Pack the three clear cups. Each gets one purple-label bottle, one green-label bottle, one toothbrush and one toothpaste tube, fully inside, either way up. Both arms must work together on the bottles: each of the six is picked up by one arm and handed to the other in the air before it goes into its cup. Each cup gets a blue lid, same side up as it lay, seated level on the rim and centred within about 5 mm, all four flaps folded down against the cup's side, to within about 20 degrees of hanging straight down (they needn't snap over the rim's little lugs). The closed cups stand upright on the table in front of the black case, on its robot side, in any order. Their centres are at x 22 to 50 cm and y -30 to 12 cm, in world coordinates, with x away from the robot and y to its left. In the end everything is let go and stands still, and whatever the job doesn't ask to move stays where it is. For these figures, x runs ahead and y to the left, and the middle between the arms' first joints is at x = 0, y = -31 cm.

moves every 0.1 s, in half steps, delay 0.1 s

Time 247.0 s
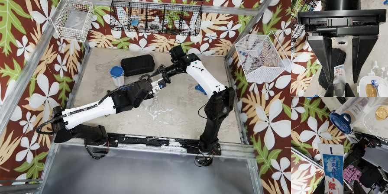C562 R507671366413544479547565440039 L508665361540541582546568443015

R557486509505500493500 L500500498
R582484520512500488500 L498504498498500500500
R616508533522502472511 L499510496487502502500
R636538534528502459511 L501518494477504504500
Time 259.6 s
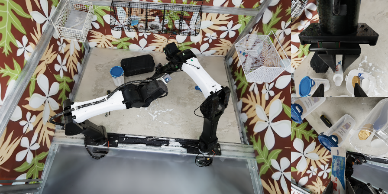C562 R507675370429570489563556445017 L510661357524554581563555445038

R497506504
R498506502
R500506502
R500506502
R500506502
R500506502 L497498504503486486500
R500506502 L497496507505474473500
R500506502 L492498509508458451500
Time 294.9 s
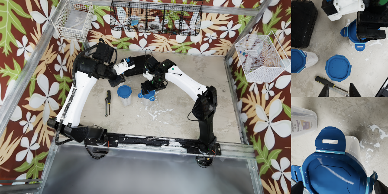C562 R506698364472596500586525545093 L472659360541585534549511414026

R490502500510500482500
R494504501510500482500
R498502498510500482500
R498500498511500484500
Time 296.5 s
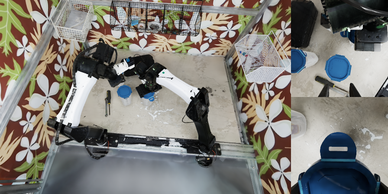C562 R504701363491599512588502547094 L472659360541585534549511413026

R508508502
R505506505501498496500
R502506509
R498504512
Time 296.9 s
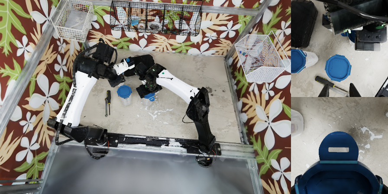C562 R504702363492599512588501547094 L472659360541585534549511413026

R496504511
R496506509
R498506508502498498495
R499506506504498499495
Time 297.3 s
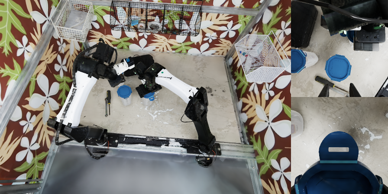C562 R504702364493599511588501547093 L472659360541585534549511413026

R499506506504498499490
R499506506504498499495
R499506506502498498495
R499506506502498498490
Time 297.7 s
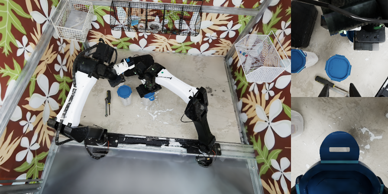C562 R504702364493599511588501547091 L472659360541585534549511413026

R499506506502498498495
R499506506502498498490
R499506506502500498495
R499506504502500498495
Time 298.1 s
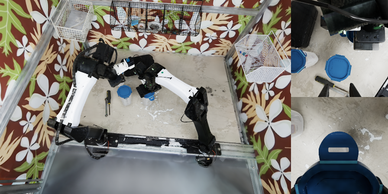C562 R504702364493599512587501548090 L472659360541585534549511413026

R500504502502500498495
R502504502500500498505
R502504502
R502504502
R500504502
R502504502
R502504502
R502504502
R500504502
hold
R502504502500500498514 L498498500500500500507
R502504502500502498505 L496498499500502500507
L490496498500502500524
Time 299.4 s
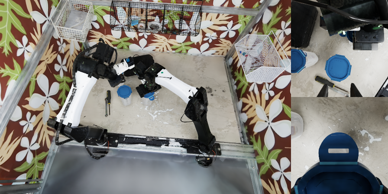C562 R503704366494599514588498548093 L472659360540585534549511414032

R504486491 L486492497500502500520
R505472487 L484488497500504500534
R505472485 L482482499502506498524
R505464485497500504500 L484480499504506499527
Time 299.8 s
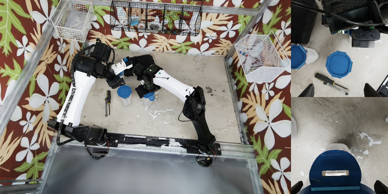C562 R503706366496599513588497548093 L469659361539586533551510414069

R507458483 L488480500504506499515
R510436482 L494482499504506499511
R508420481497498506500 L498484500504504499500
R512410480495494507500 L500486502506502499500
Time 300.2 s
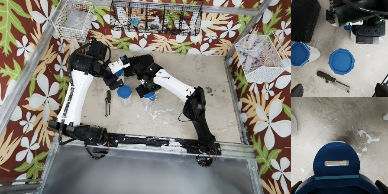C562 R504703366496599513588497548093 L466658361539586533551510414092

R521412478492490509500 L501488504506500499500
R552448482479482512500 L518502510505496505500
R583472492470476519500 L534518513506492513500
R624492504466468528500 L571554514504492523500
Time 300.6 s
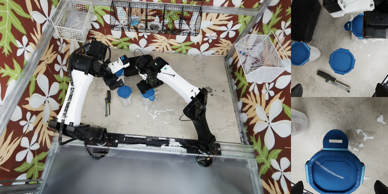C562 R509693366491599507585504553093 L468658361538586533551511414093

R645496510466462540500 L596584519500488533500
R647498496476456548500 L612604524503482539500
R639498488489454555500 L616608533506478542500
R621488462507470538500 L610602530510478541500
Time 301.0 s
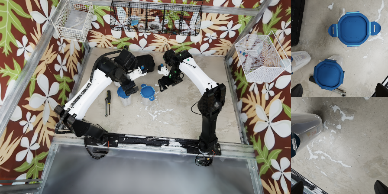C562 R541698369478597488579525556093 L488676359521594526545514412093

R607472452524490521500 L605594526513480537500
R591444438540516506500 L577564523515484527500
R591424440550540495500 L559532522517488518500
R605416443557560491500 L531498520517490505500
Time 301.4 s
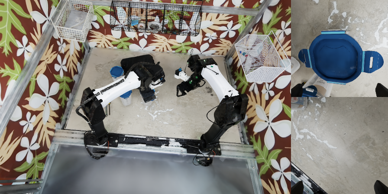C562 R558695360474596497579523557093 L501692359502597525544521413093

R619420446557574489500 L515484517514494501500
R616430449553580490500 L506482513512496500500
R609436454551578490500 L506484509510498500500
R579454469540560495500 L506484509510498500500
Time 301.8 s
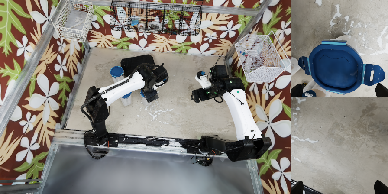C562 R577682349486593534595504530093 L503693360500596527546524415093

R558468477529542499500 L506484509508500500500
R530484494516524503500 L505488507508500502500
R511494504507512503500 L503494505
R500496508506504503500
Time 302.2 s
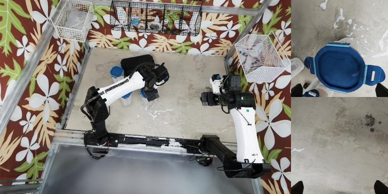C562 R586677344497588548600499509093 L504691362500595531547527416093

R498496508506502503500
R498496508
R497496507
R497496507
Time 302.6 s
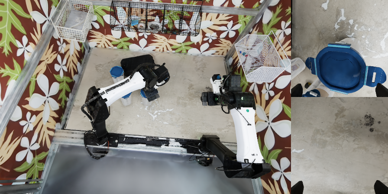C562 R586677344497587549600499508093 L504691362499595532547529416093

R497496506
R498496502
hold
hold
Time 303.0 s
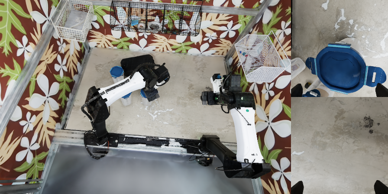C562 R586677345497587550600499507093 L504691362499595532547528416093

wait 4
L500504500
L502508500500500498500
L500516500
L500526500
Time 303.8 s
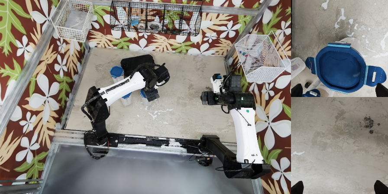C562 R586677345497586550600499507093 L504691362500595532547529416093

L498532500
L498530502
L497522504
L497520504499502496500
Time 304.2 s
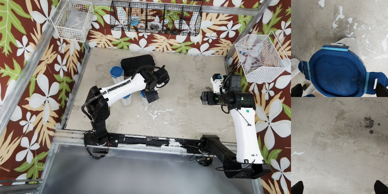C562 R586677345497586550600499507093 L504696362498595531546528416093

L497512504497502495500
L495506503495502495500
L495504507491502494500
L496504509487504491500
